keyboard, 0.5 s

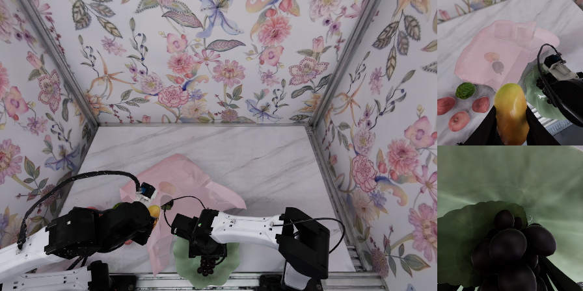R -30 832 229, -1 100 4, 100 1 3, 75. L -199 661 274, 26 78 57, 91 1 -42, 38. Camera 884, 0 77 64, 100 -1 0

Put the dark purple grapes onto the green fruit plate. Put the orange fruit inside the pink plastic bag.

R> z17 L> x5
